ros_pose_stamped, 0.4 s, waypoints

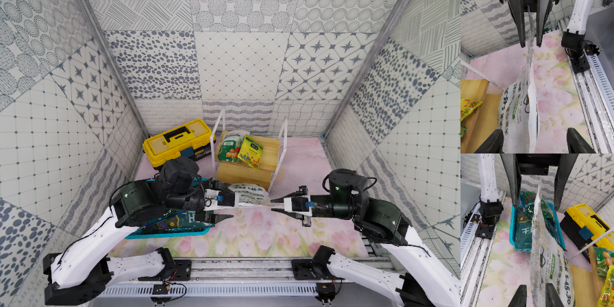R 109 -78 372, 18 90 -40, 93 -2 38, 16. L 111 55 375, 13 -83 -54, -94 7 -34, 60. Camera -114 62 878, 63 -2 -77, -1 -100 2
right_pose: {position: {x: 0.1086, y: -0.0777, z: 0.3719}, orientation: {x: -0.522, y: -0.653, z: -0.489, w: 0.250}}
right_gripper: {position: 0.0159}
left_pose: {position: {x: 0.1114, y: 0.0546, z: 0.3752}, orientation: {x: 0.535, y: -0.696, z: 0.421, w: 0.230}}
left_gripper: {position: 0.0597}

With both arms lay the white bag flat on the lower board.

right_pose: {position: {x: 0.1083, y: -0.0776, z: 0.3719}, orientation: {x: -0.522, y: -0.653, z: -0.489, w: 0.250}}
right_gripper: {position: 0.0000}
left_pose: {position: {x: 0.1168, y: 0.0494, z: 0.3782}, orientation: {x: 0.539, y: -0.689, z: 0.429, w: 0.226}}
left_gripper: {position: 0.0602}
